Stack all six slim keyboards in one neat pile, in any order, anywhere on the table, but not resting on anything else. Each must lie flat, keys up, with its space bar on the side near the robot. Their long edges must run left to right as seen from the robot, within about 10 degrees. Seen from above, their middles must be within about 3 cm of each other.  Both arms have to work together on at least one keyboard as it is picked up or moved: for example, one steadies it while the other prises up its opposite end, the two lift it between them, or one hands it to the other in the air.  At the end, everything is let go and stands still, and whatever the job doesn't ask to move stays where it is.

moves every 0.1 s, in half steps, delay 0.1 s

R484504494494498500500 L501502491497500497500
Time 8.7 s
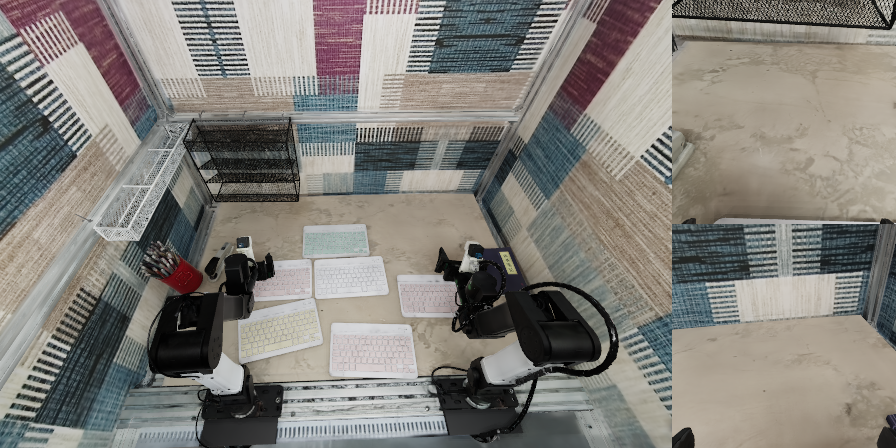C551 R595687376507511599600506493094 L432701378493545589600499508093

R469506487487496501500 L501502482491500495500
R432512472476490504500 L502500462483502490500
R410520460463488505500 L504492446477504486500
R392538450450486506500 L502492432468504481500
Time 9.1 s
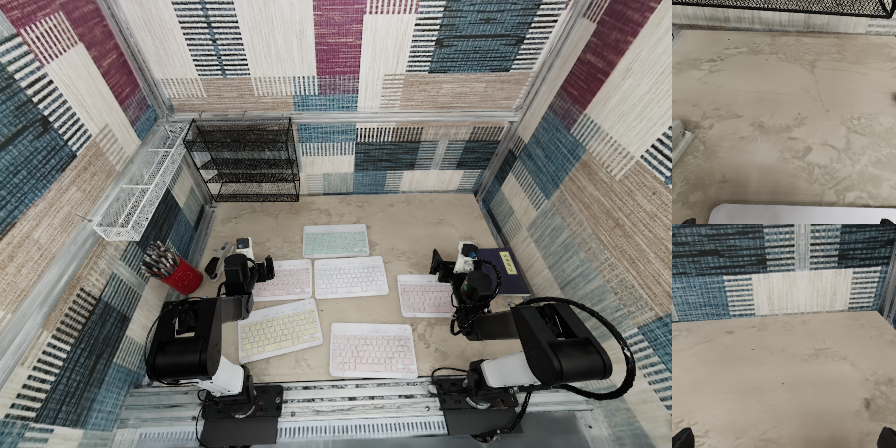C551 R587686374500516599600506499094 L432701375494549587600498508093

R391554446439488504500 L506504422461504479500
R393570441431490501500 L508512416455504475500
R397574435428492500500 L511516413452506474500
R402570430429494497500 L512516410452506474500
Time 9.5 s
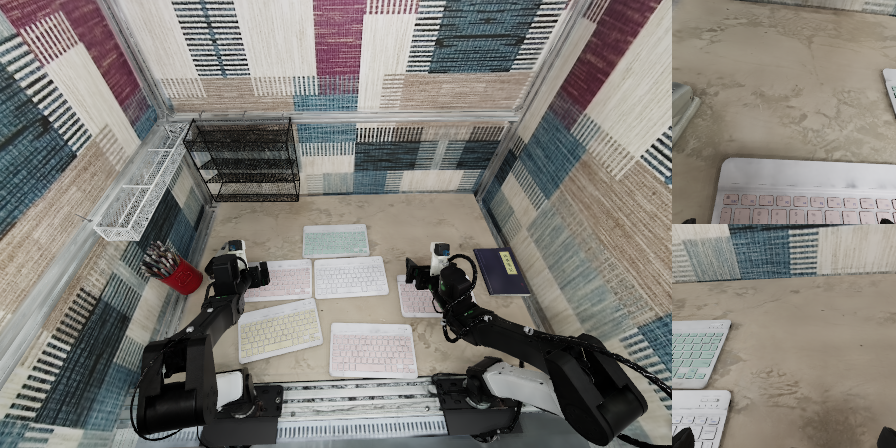C551 R563688367484537592599512513094 L432698365500561579599491508093

R404564430432494498500 L514514410452506474500
R402560432434494497500 L517510406452508474500
R402554430436494498500 L517508406452508474500
R397538430439492499500 L519504405455510475500
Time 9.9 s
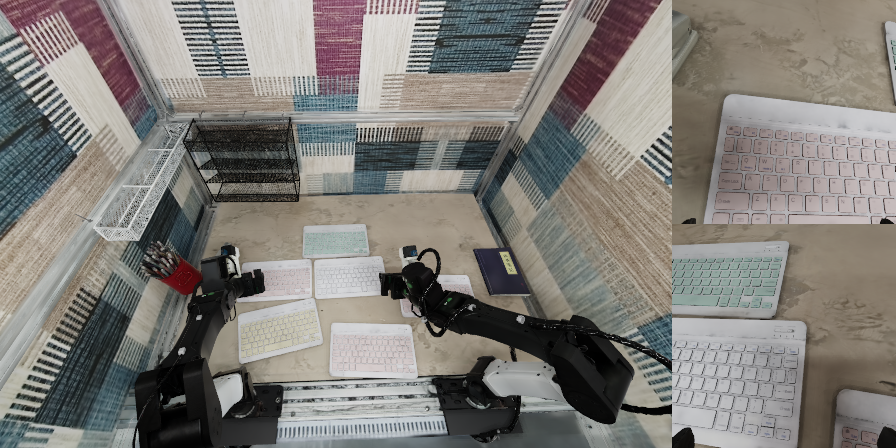C551 R543695358475563574597517518094 L432698354508575565598481511093

R390522429440488501500 L520504403455512475500
R388514428438486502500 L520502403455512475500
R387512426438484502500 L522498402457512475500
R387514421437484500500 L523498404457512475500
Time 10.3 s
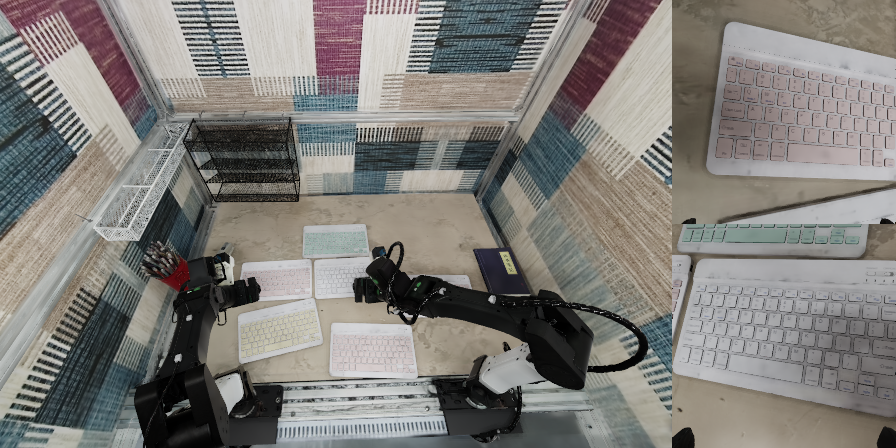C551 R522696350468579551594524522094 L432698342517586549595473514093

R387514417435482499500 L525500403456512473500
R389526416435482499500 L525514403456512473500
R389536416435480501500 L526524402455512471500
R398548417439480499500 L526532407460512471500
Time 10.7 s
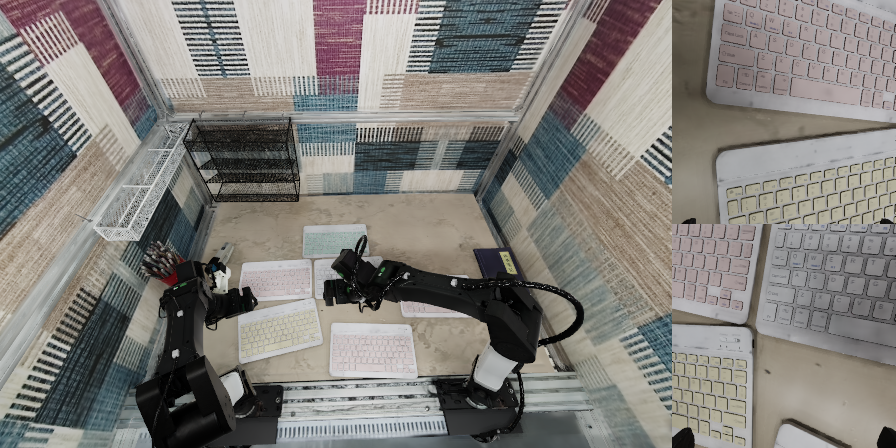C551 R500697341461589524591534524094 L432698330527591531593467518093

R403550419443480498500 L527534413463510474500
R428544432454486498500 L525536429471510477500
R450540447462490498500 L527540439476508480500
R480534463475494497500 L521536457483506485500
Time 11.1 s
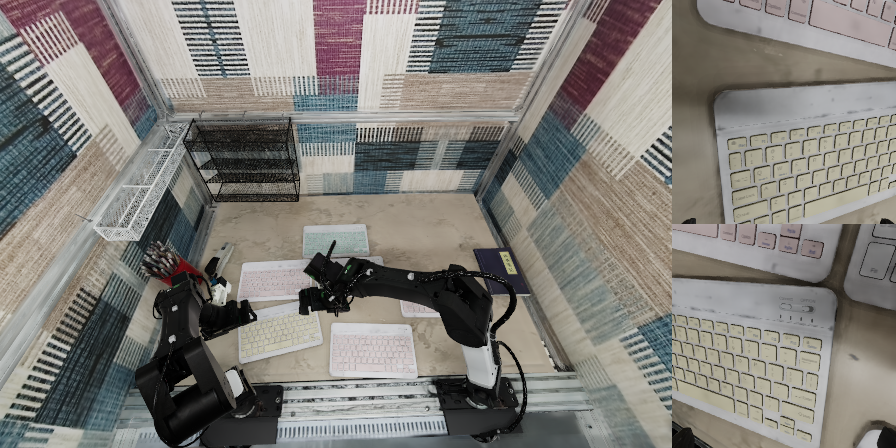C551 R484705332459591498589540523094 L433704321536592516590462522093

R494530476486496497500 L518530471491506489500
R501518482490498498500 L513518484495504493500
R501514487495498498500 L510510487498502494500
R504514488494500496500 L510504487498502494500
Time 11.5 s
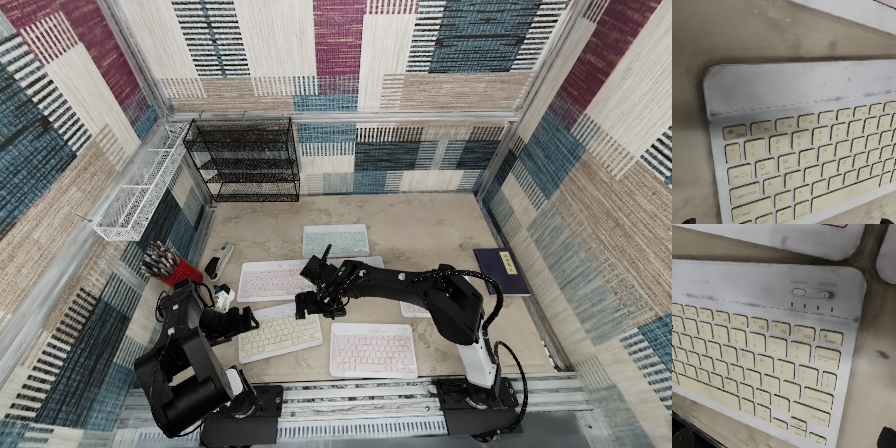C551 R482708330458591492588542522094 L434708318539592511589460522093

R505514487494500496500 L511502485495502493500
R505514487494500496500 L513502484495502493500
R505516487496498495500 L513502484495502493500
R506516489496498495500 L513500484495500493500
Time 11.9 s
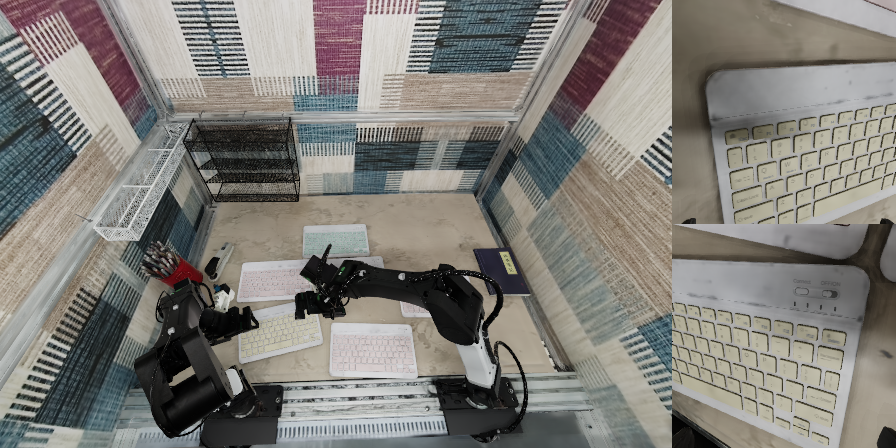C551 R482708330458590492588543521094 L434708318538592512589460521093

R505514491496498495500 L512500486495500493500
R506510493 L508498492
R506504498 L507498495
R504500498 L504498498
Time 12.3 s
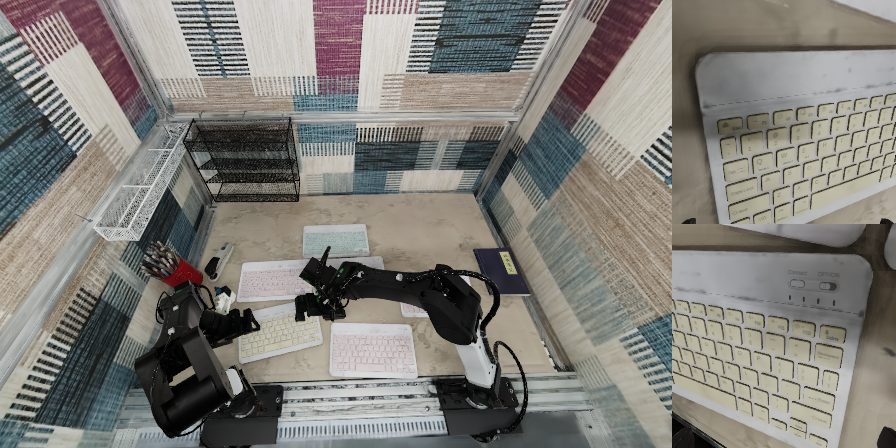C551 R482710329459591490588542521094 L435708316540591510588458521093

hold
hold
hold
hold
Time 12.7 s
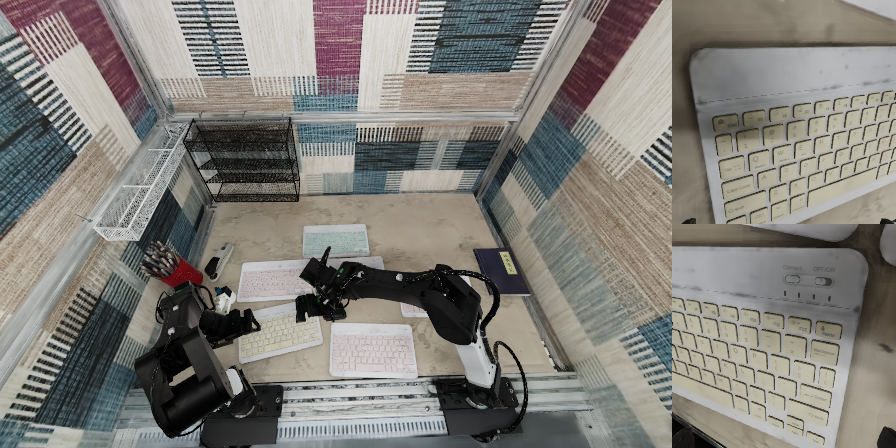C551 R483710328460591489589541521094 L435708316541591509588458522093

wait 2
R490506517 L491516515
R481514532 L481530527501498502500
R482518529 L481532527
R490516522 L484524524506498504500
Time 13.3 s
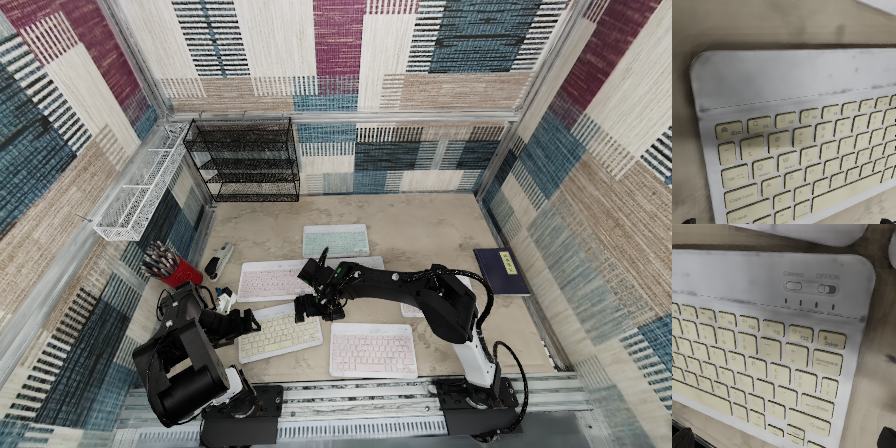C551 R481712329461591489589540521094 L435711317543590507587457523093

R497512514 L488516518507498506500
R494510511504498505500 L494516511504498505500
R496516510 L497518508
R499524507 L497518508
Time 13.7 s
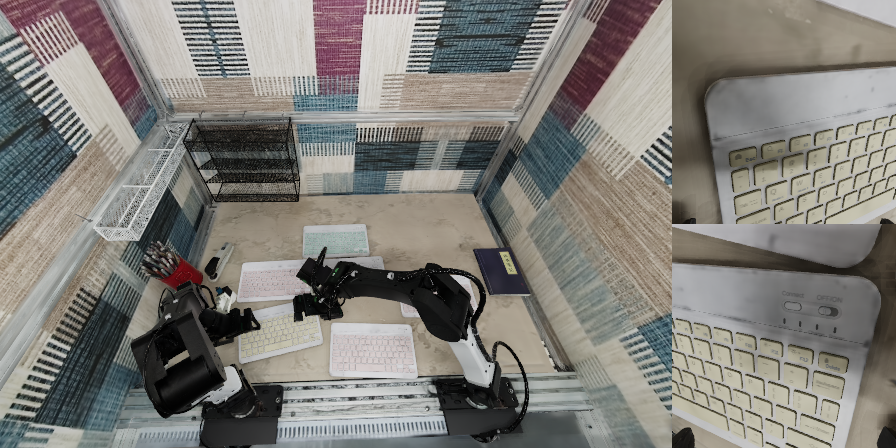C551 R480714330461591489589541522094 L433714318542590509588457522093

R500528506 L497520508
R500528506 L495520509
R492522508 L501514508
R487520505 L506514508
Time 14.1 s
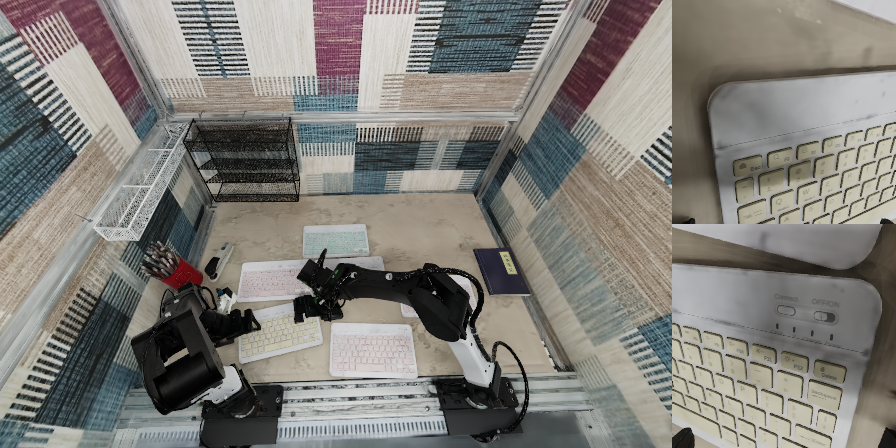C551 R480716330461591489589540522094 L433715319542590509588457523093

R483518505 L513512510
R479518507 L517510510
R474516504 L521510509
R472516501 L523508508
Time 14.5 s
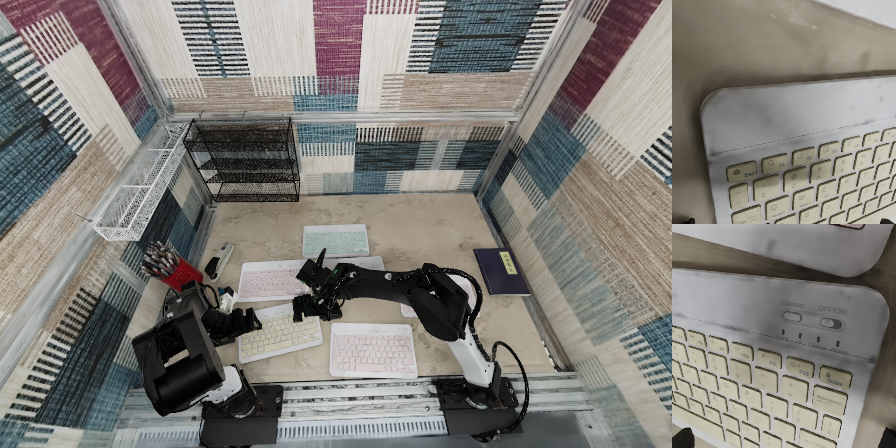C551 R479716331460591489588541522094 L434715319540591509588459523093

R472514496 L527508508
R472512494 L531506507
R469510493 L534506508
R467508494 L538504508
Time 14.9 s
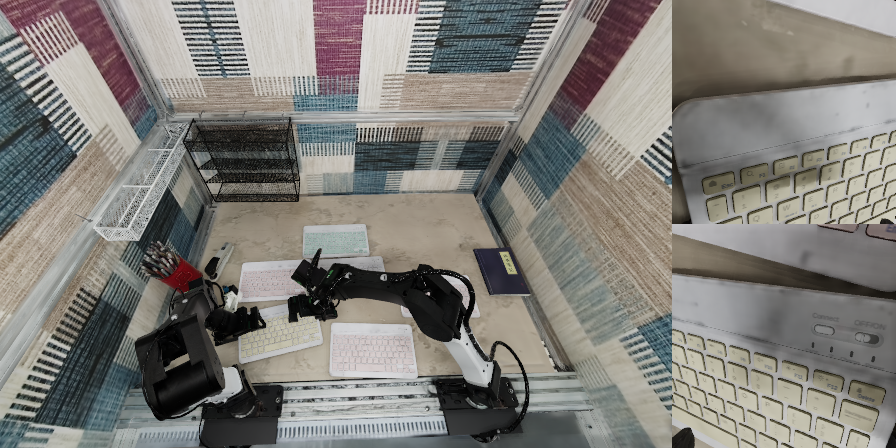C551 R476716331460591489588541522094 L436716321538592509589461522093

R461500490 L542500508501498491500
R456492488 L548494510504498488500
R452480488501500508500 L551484509504498483500
R449470487501500513500 L554474510505498481500
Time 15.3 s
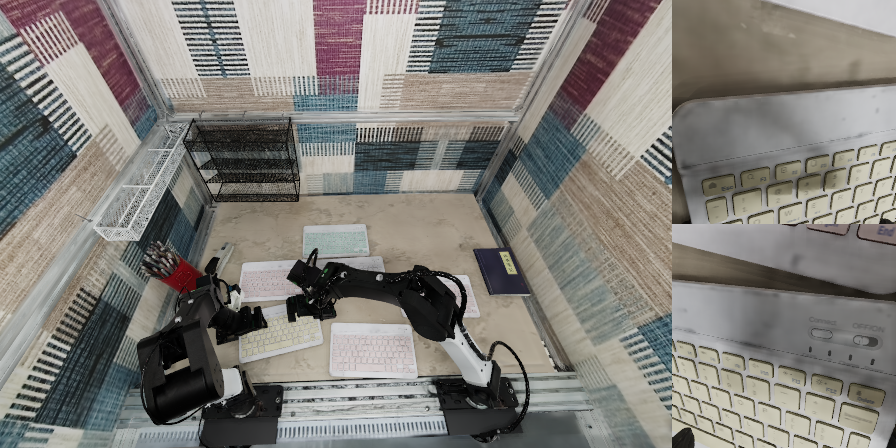C551 R476717331466594490591535521094 L437716321532594508592467522093

R444454486501498517500 L549460508505496481500
R440438486500498522500 L542450506504496479500
R434402488502496525500 L539424510505496481500
R432370494503496529500 L536402513507498480500
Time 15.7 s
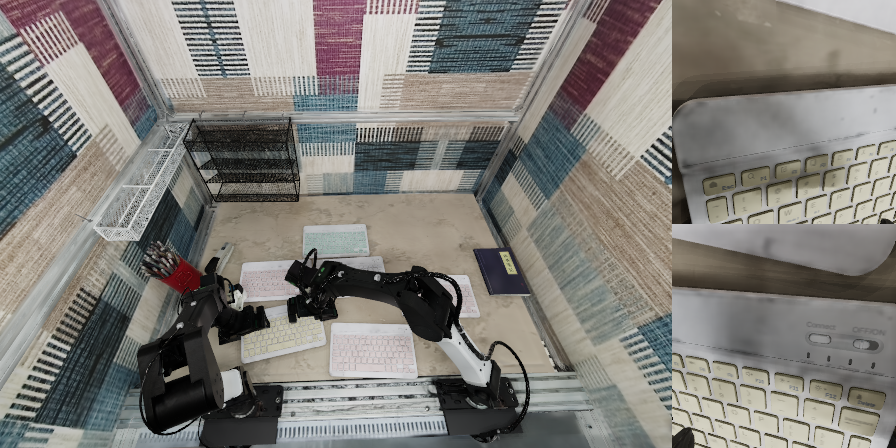C551 R478716330473596489594529520094 L439714321532594507592467523093

R449386491504498531500 L552434511507500480500
R468414485504500531500 L572478500504502479500
R506446474502502532500 L611500486499506477500
R532452472504504535500 L635498487500506478500
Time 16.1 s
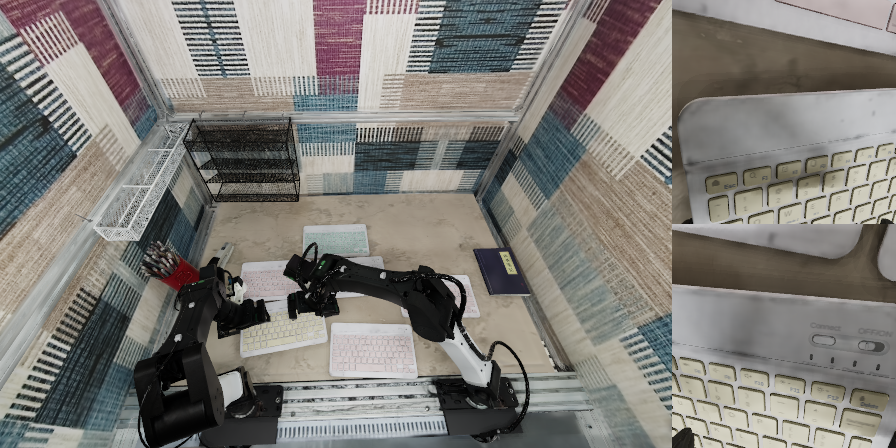C551 R482710329476597489595525519094 L443707321532594508592467520093

R539442475508508540500 L653480499507504480500
R536432487510512546500 L664474508509500481500
R529430497513514547500 L670474512508496482500
R522430500514512548500 L676472516508494482500
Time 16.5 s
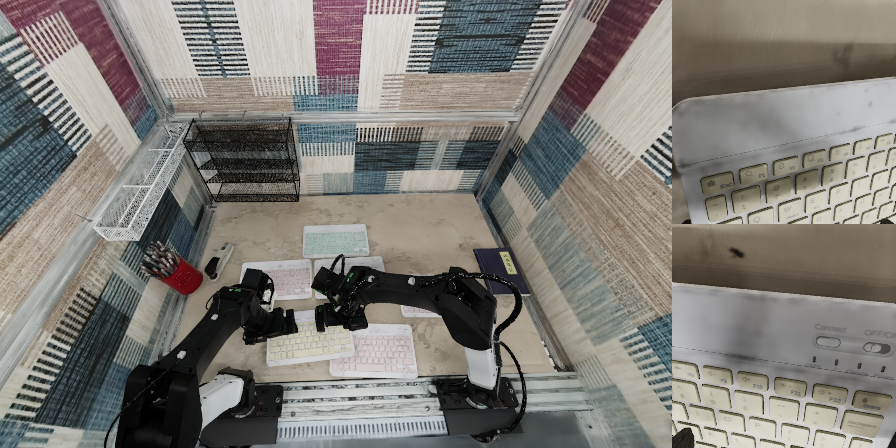C551 R503712321481597487597521513094 L464708315533594500594467510093

R519432503516512550500 L677464524509492479500
R522434506518512549500 L686452535514492477500
R530438509518514549500 L695442547520492470500
R540442512517514547500 L701442546523496467500
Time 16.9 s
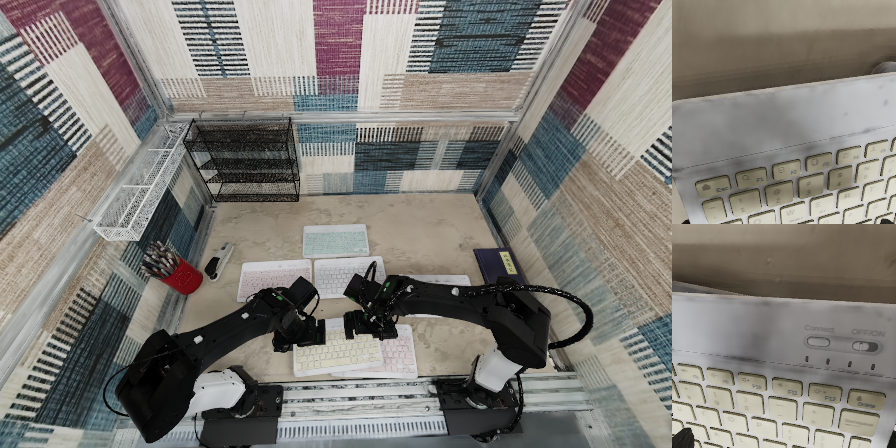C551 R522710315479597489597522507094 L483709309527596492596474506093

R536448513517514545500 L697450546522496465500
R531454513516510543500 L693458541521498463500
R506464515517506541500 L669470542521498461500
R487474516514500538500 L651476541522498458500
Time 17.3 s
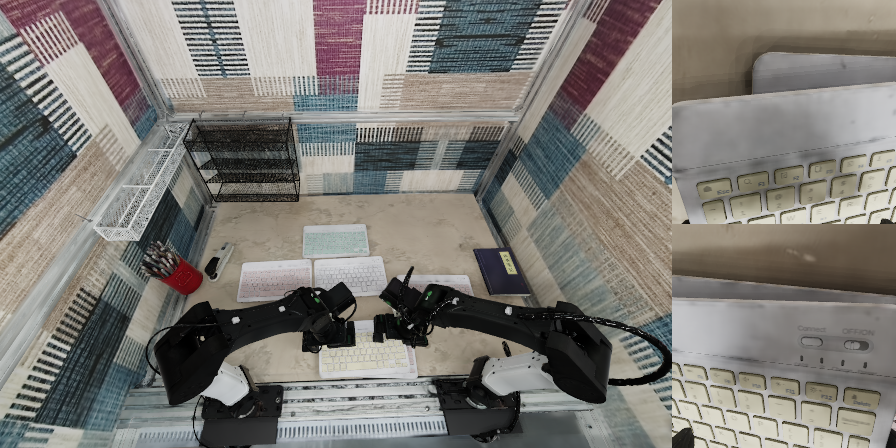C551 R540709313474597494597525498094 L501710308523597491597477504093

R461480521514498538500 L624476544521498457500
R448486526513496536500 L608474546522498458500
R440486527514496538500 L596474544522498458500
R436486529514496538500 L589480541520498459500
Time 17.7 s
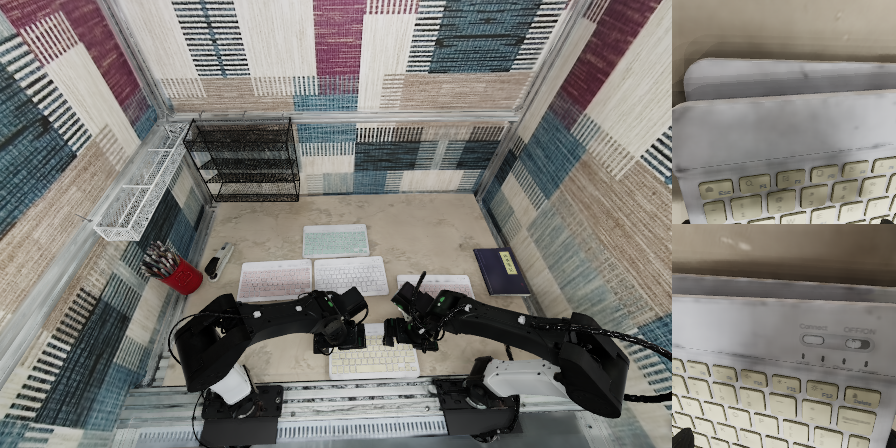C551 R546712311475597495597525497094 L506714309524597492597476504093

R439488530514496538500 L580486540520498459500
R443490530514496538500 L573490539519498462500
R456492529512496538500 L561490537519498462500
R468492528511496537500 L548494536518500464500
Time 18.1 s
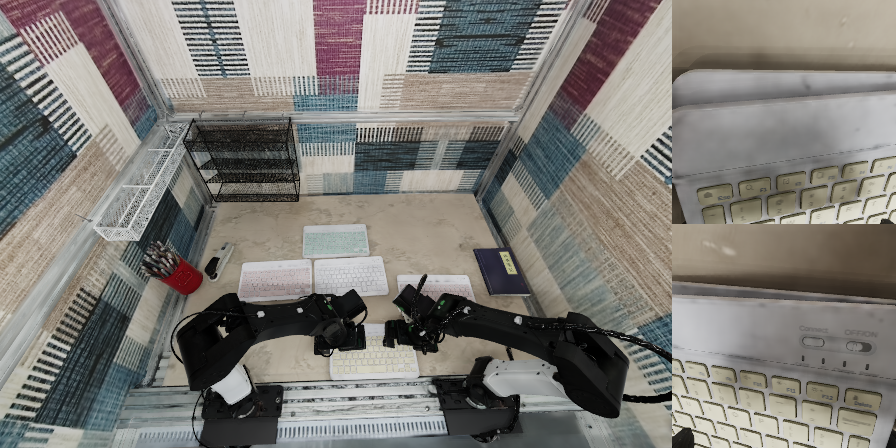C551 R546716312473596495596527498094 L507716309526596493596474504093

R487488525511496532500 L527496534517500467500
R508490525513496527500 L508500534516500472500
R519486525515494520500 L496496532517502478500
R527482519514494512500 L486494530517504484500
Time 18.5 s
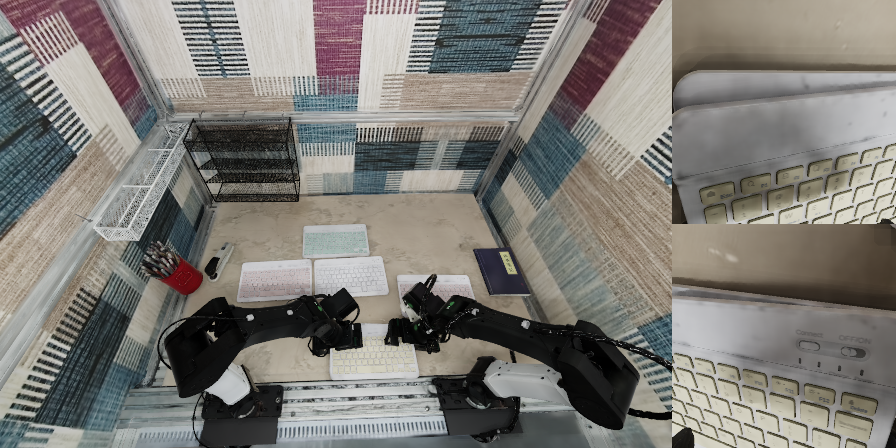C551 R548715313462593496593538497094 L506715309537593493593464506093

R521458509509494507500 L484472530517502493500
R517442499504494505500 L490444522515502494500
R510450498502494504500 L497446519514502496500
R503464501 L505458517513502495500
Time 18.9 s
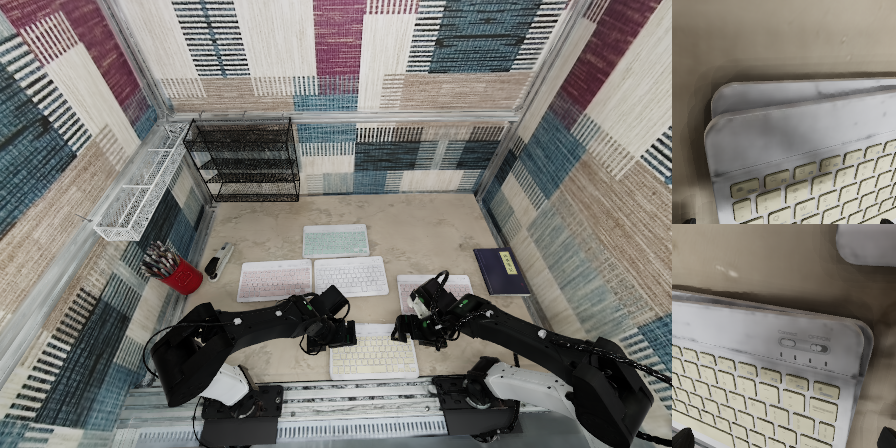C551 R551711315459591499591541500094 L503713311540592495592460504093

R504484498 L506476519510500498500
R504490498 L504486516510498498500
R501490502 L506484519510498498500
R498488505 L508484520511498495500
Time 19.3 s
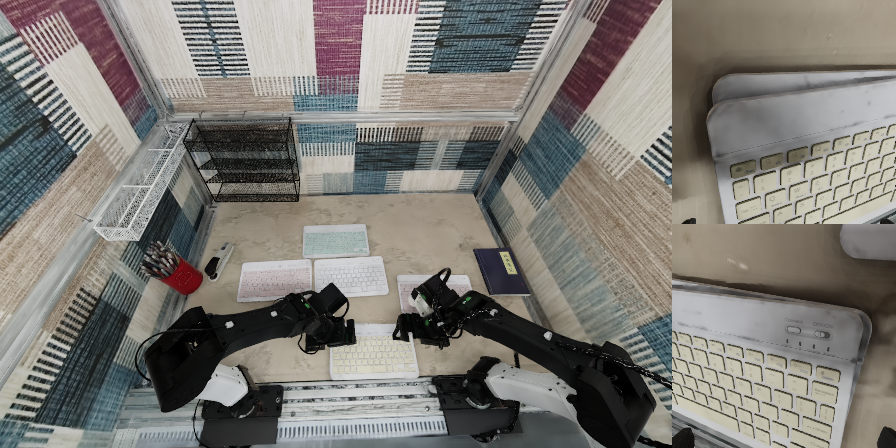C551 R552709314460591497592540501094 L502711311539592495592461503093

R496488506506502504500 L510484520511498495500
R496490506 L509486516509498496500
R498494505 L508490514507500497500
R500498504 L506494508
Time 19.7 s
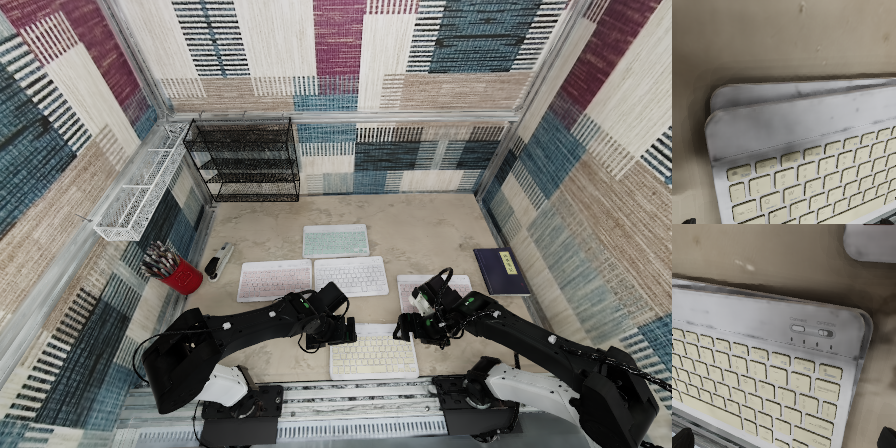C551 R551708315458591499591542502094 L503709312540592499592460502093

L503498503
hold
hold
hold
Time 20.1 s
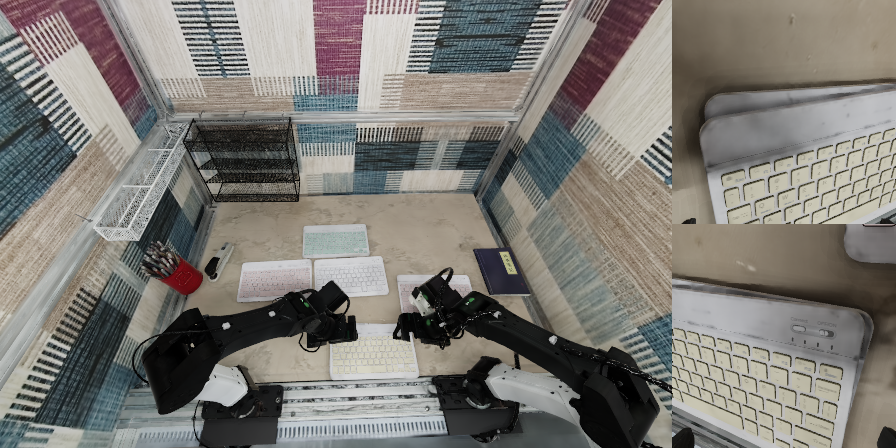C551 R551708315458591499591542502094 L504709313541591500591459501093

hold
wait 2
R494492518500498500500 L497498514500498500500
R490484534 L496494528501496502500
R481484569 L489492563505494507500
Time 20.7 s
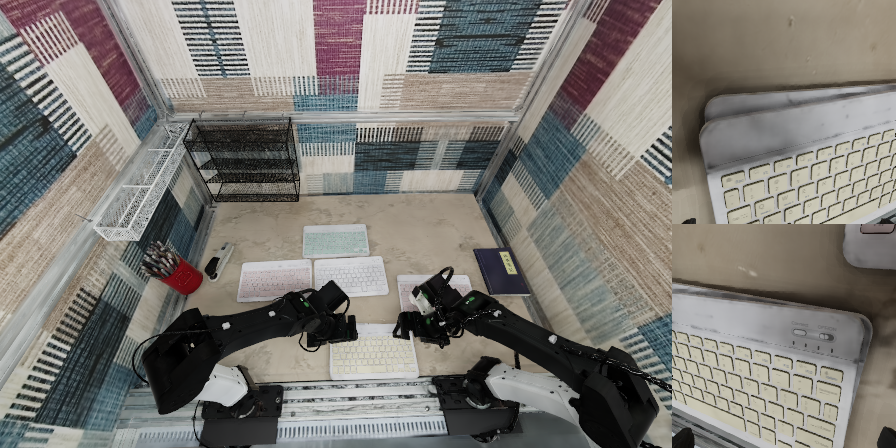C551 R551707317458591500591542500094 L504708314541591501591459502093

R473490587499492498500 L484496587507492512500
R470498604497488499500 L477508605510492518500
R464500612500486500500 L470516610511492521500
R462502618502486504500 L469520613512494523500
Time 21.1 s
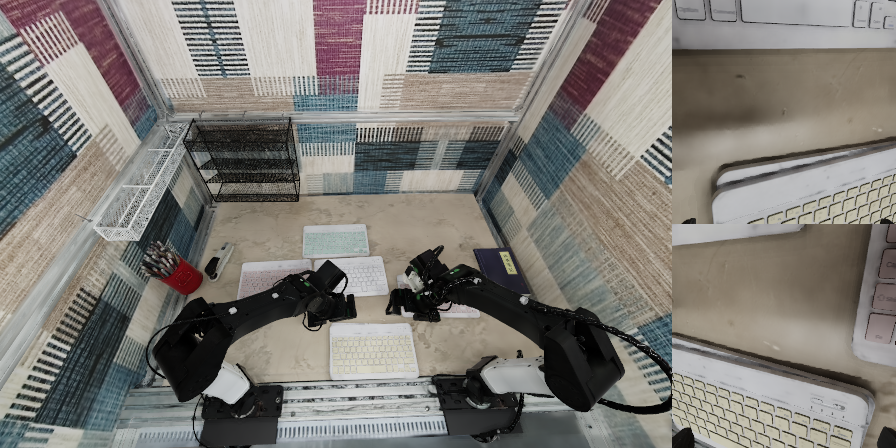C551 R547705333460592499592540499094 L503705330539591510592460505093

R462504616502486504500 L467522613512494523500
R461510614499486503500 L468524615512494523500
R462514611496486502500 L468528615510494524500
R467518598494486500500 L469532608509494522500
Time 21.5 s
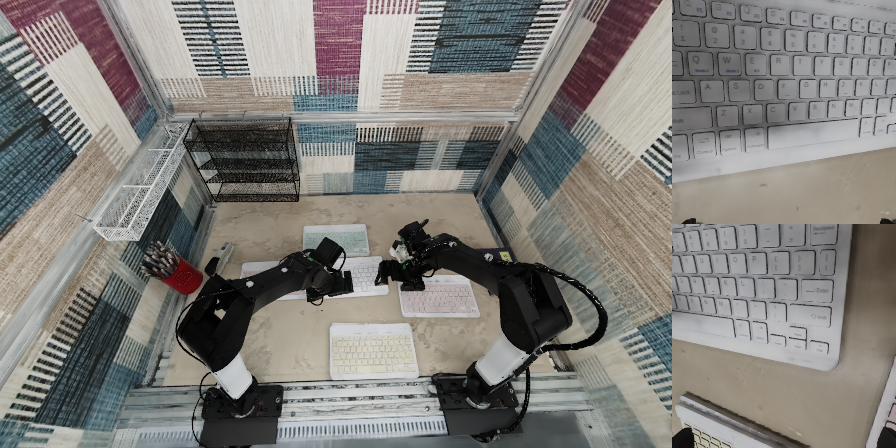C551 R540704356459591501591541503094 L500706350531593520594467507093

R473524587491488499500 L470534599509494522500
R483528553491488499500 L473536570505496517500
R488534529488490498500 L480536550504498516500
R497540497488492498500 L487540525500498511500
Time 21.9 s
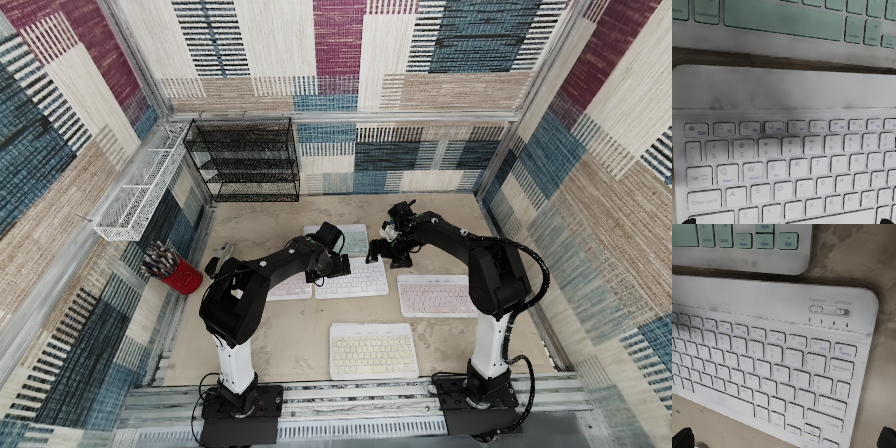C551 R535706374458591502591542507094 L497709366523594526596474508093

R498544486488494498500 L492542512499500507500
R501538482491494499500 L493534505
R501532482491494499500 L493528503
R500532480491494499500 L491526499495498504500
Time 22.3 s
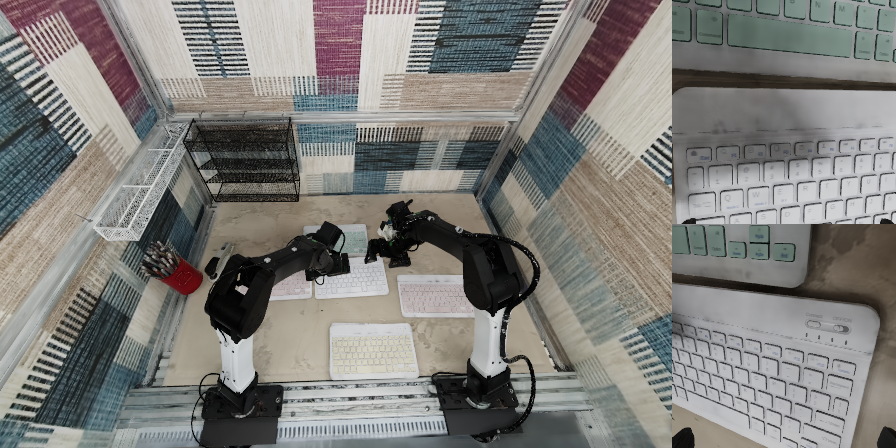C551 R535708375458591500591541508094 L496711369521594528597476507093

R502532480489496500500 L490526498495498504500
R502530480489496500500 L492526497495498504500
R502530478489496500500 L492528497495498504500
R502526480491496499500 L491524495495498504500
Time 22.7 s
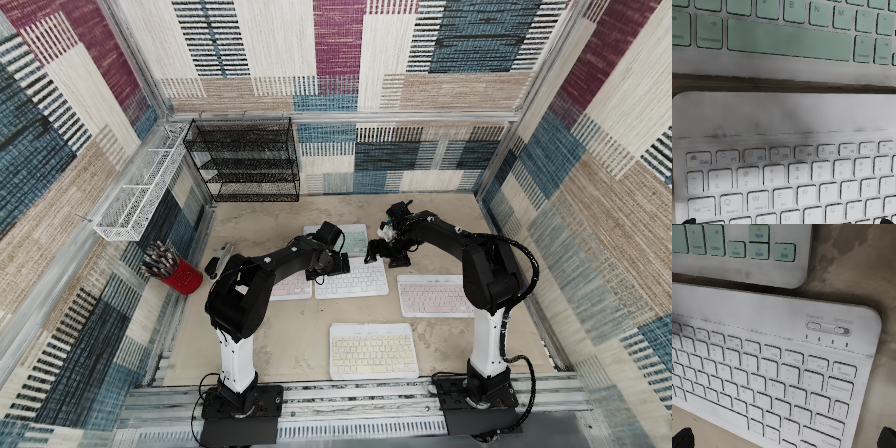C551 R535709375458591499591542508094 L496711369521594528597476507093

R501516487493498499500 L491518495495498504500
R498504494 L493510494
L496506495
L498504494
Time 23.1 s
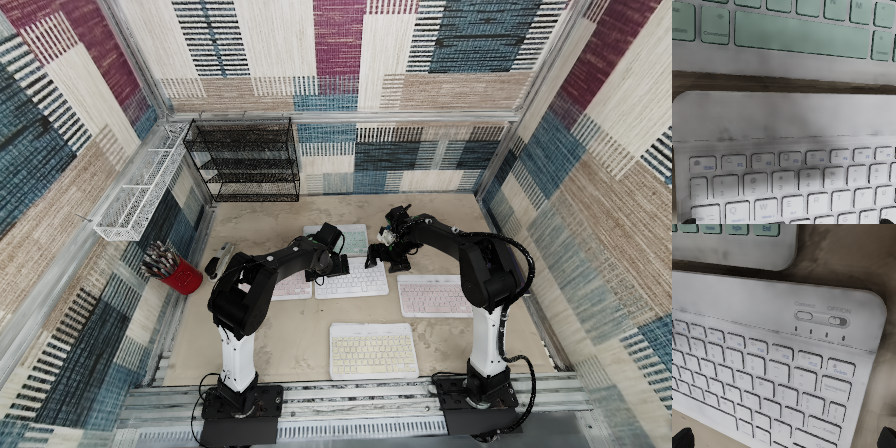C551 R535712373459591496591541507094 L495714369519594527597478508093

L498504496
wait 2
R499496503
R500496504
R500496504
R500498504
hold
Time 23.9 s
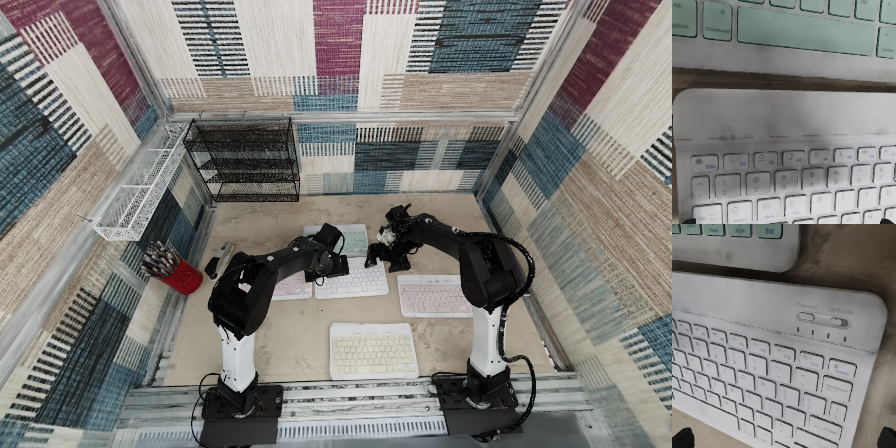C551 R535712373459591496591542507094 L495714369519595526597478508093

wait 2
R503502501 L501502502500502500500
R504502500 L500504504
L500512504
L500514504
L502516506
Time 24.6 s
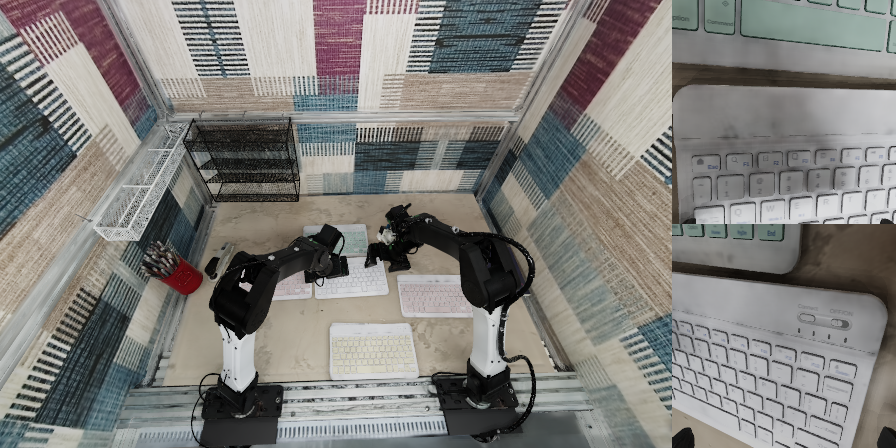C551 R535712373458591496591542507094 L495716368518595525597479509093

L503516507
L503514507
L503514507
L503514507
L503512507
L503512507
L503514507
L503514507
L503514507
L503514507
L503514507
L503514507
L503514507
L503514507
L503514507
L503514507
L496520510506506498500
L488526514509508496500
L479526513509508496500
L472526512505506496500
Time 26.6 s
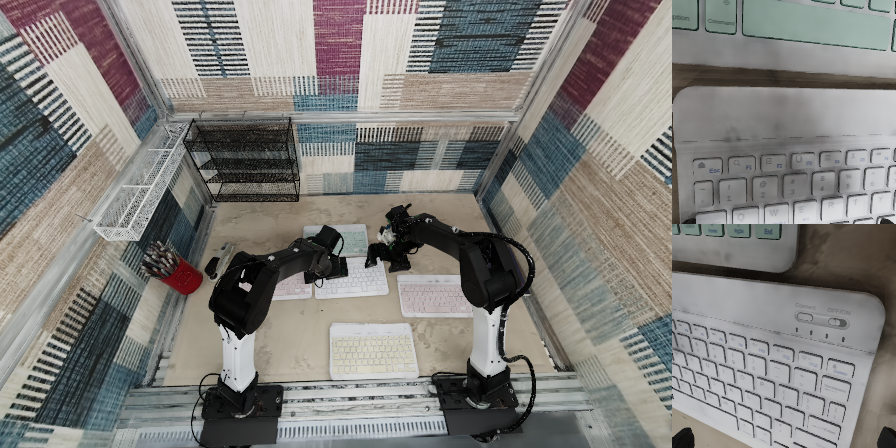C551 R535712373459591496591542508094 L494716368519594526597478507093

L464528508
L457528507
L452530500
L448530496499502507500
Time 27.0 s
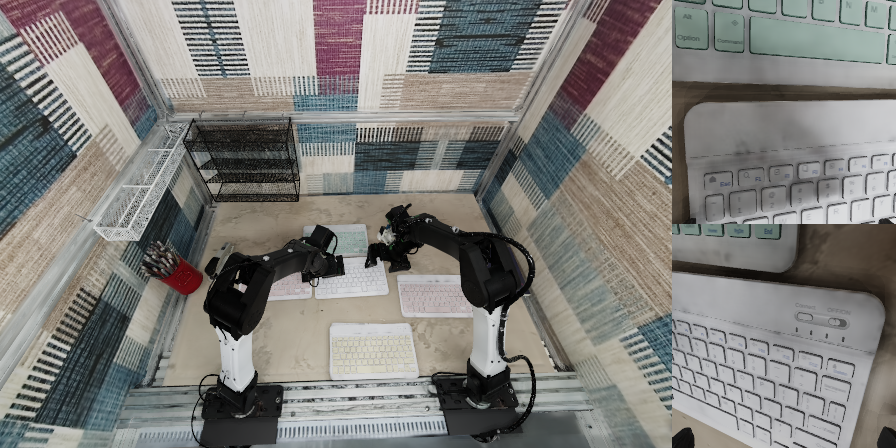C551 R535712373459591496591542508094 L492716370523593528596474506093

L500500500500500500500
L500500500500500500500
L504500505
L506500504
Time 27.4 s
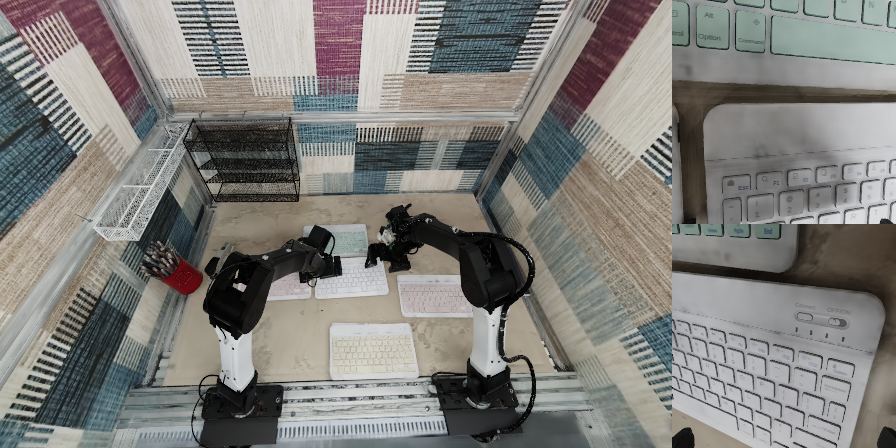C551 R535712373459591496591542507094 L491717370523593528596475507093

L502502499
L491502499499500503500
L484504498
L479504496
L474506494498502505500
L466506490498502505500
L459508489497502508500
L455508486496500510500
L478502488495500509500
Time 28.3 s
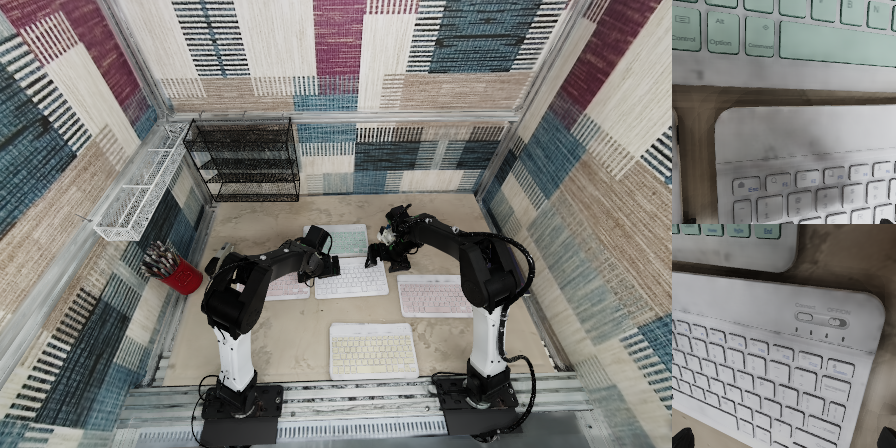C551 R535712373459591496591542507094 L489717370523593528596474506093

L500494489497500508500
L512474488497500508500
L522456491497500508500
L522466500
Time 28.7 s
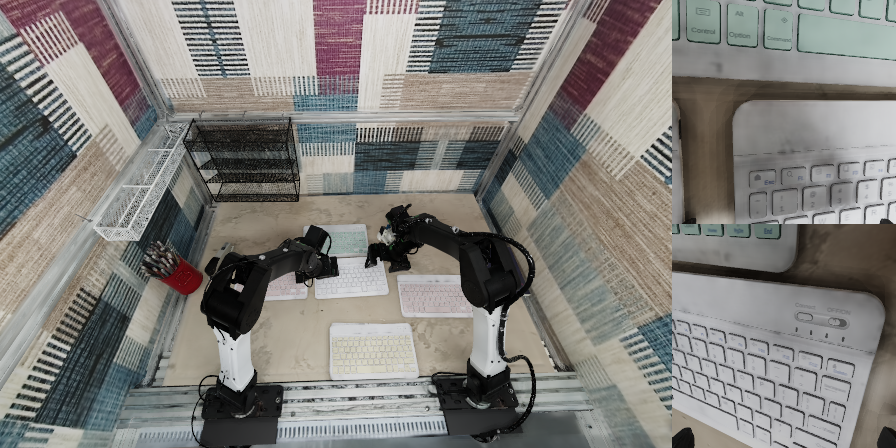C551 R535712373459591496591542507094 L488717369520594526597477507093

L518482506
L508498503
L505502502
L505500502
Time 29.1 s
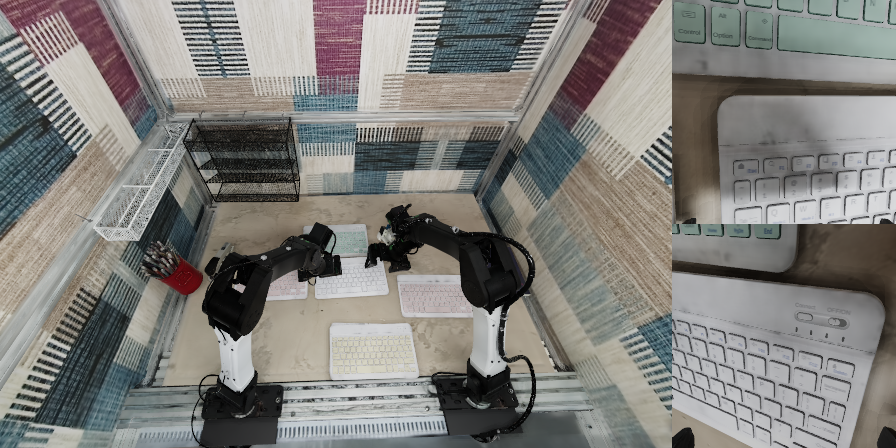C551 R535712373459591496591542507094 L489715369519595526597479507093

L507498501
L508498503
L508498503
L507498501
L508498503
L505498502
L503498503
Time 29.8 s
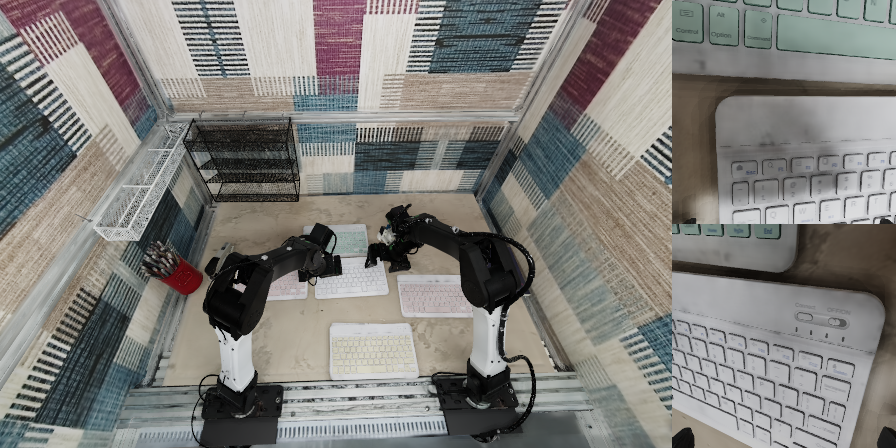C551 R535712373459591496591542507094 L490715369519595526597479507093

hold
hold
hold
R503510497501502502500 L498506494
R508518494 L495512489
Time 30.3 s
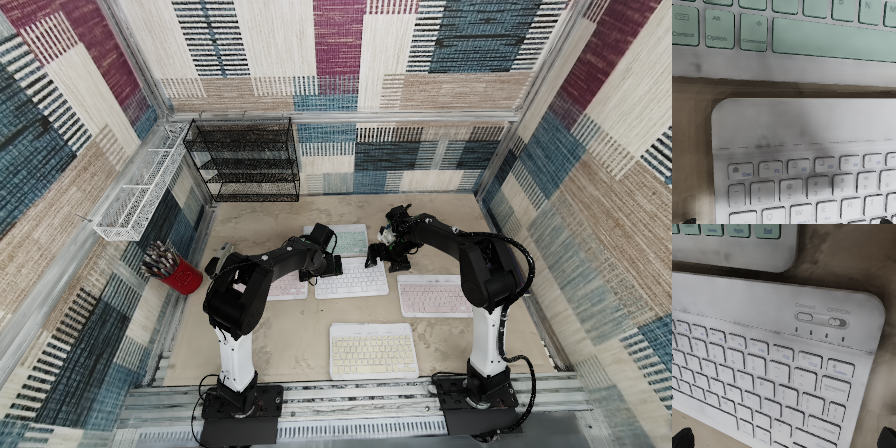C551 R536712373459591495591541507094 L490715369519595527597478507093

R508522492 L496520486
R500514500505502502500 L501518491
R494510507509502505500 L503516497
R493518503506502504500 L504520494
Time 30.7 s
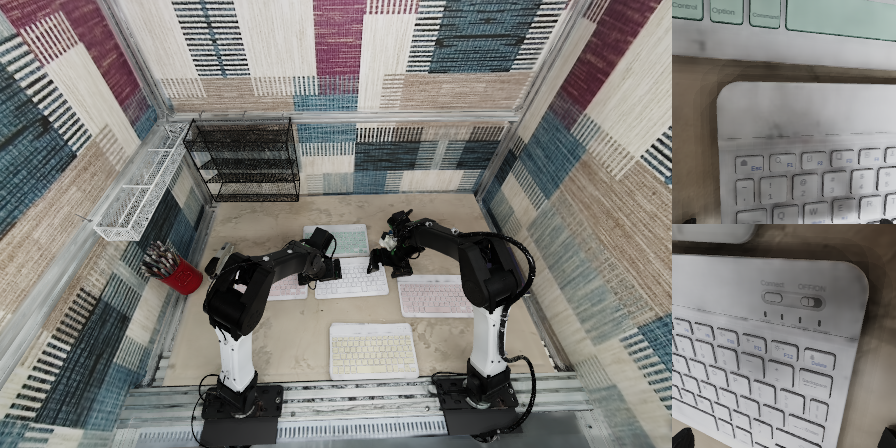C551 R538716370460591493591541506094 L489718367518595526598480507093

R492526501505502502500 L503530492
R493536499 L504538488
R494546500 L502550490
R496558502 L502560490494500496500
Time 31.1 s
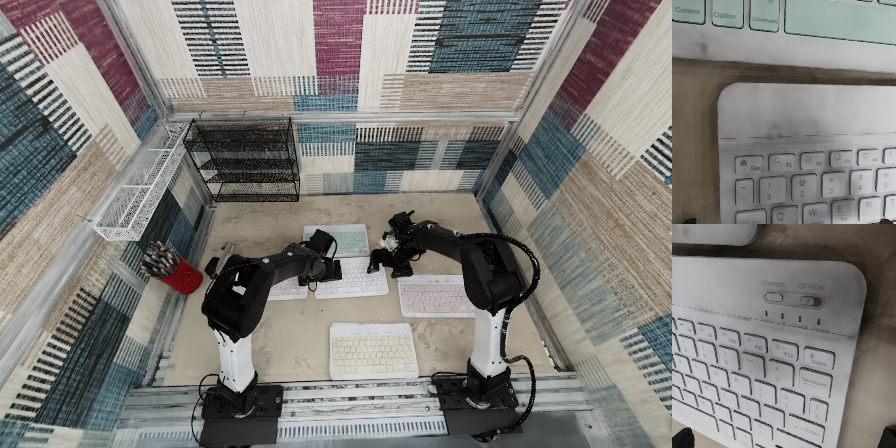C551 R538716370458591496591542505094 L489718367517594530598480507093

R490556502 L506558489491500495500
R485554500 L510558483490502496500
R500500500 L500500500500500500500
R500500500500500500500 L500500500
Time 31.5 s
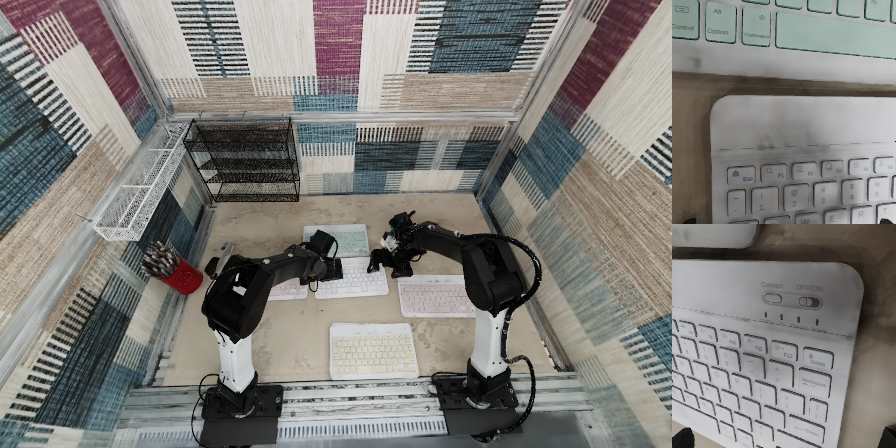C551 R538716370458591497591542504094 L490718369518593533598479506093

L490506498
L490506496
R493508499 L492512492496502500500
R490514498 L497518488493502499500
R488520498 L500524485491502499500
R487524499500498500500 L501530482490502498500
R482530499 L502536480488502498500
R480536498500496500500 L502542478487502499500
R475540497 L503548475484502498500
R473546498 L504554472482502499500
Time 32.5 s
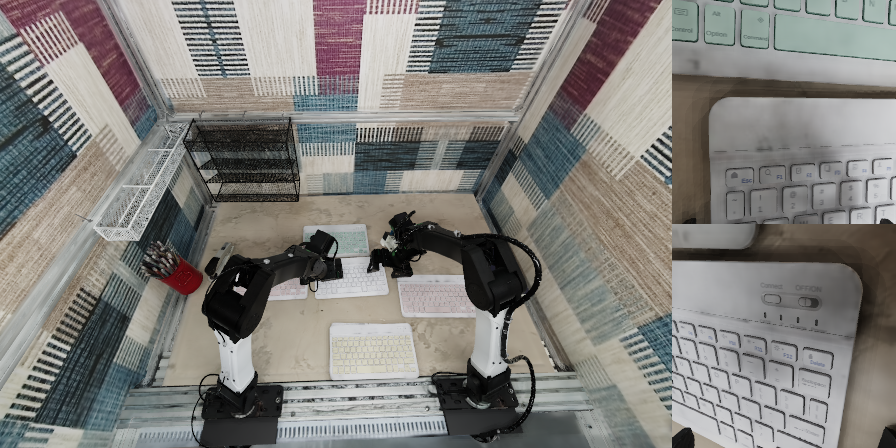C551 R538716370458591497591542504094 L490718369518593533598479506093

R467542499 L508552473482502499500
R462538496498494501500 L513548473482502499500
R456534494498494501500 L522544474482502499500
R454532493496494502500 L528540473481502497500
